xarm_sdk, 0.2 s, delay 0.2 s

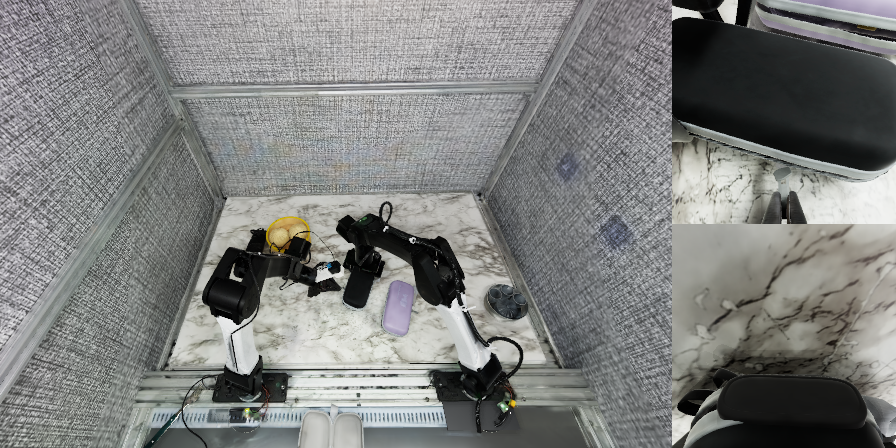R 341 -28 26, -5 -4 -100, -36 -93 5, 82. L 288 66 28, -8 -81 -58, -100 6 5, 4. Camera -144 50 885, 64 2 -77, 0 -100 -2
right.set_servo_cartesian([340.5, -28.2, 26.1, 176.9, 2.0, -21.0])
right.set_gripper_position(753)
left.set_servo_cartesian([288.0, 66.4, 27.7, 175.0, -54.7, -89.2])
left.set_gripper_position(32)

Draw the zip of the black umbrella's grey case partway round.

right.set_servo_cartesian([352.1, -17.9, 24.7, 180.2, 0.4, -18.7])
right.set_gripper_position(646)
left.set_servo_cartesian([303.2, 62.8, 24.0, 177.8, -53.7, -92.5])
left.set_gripper_position(0)
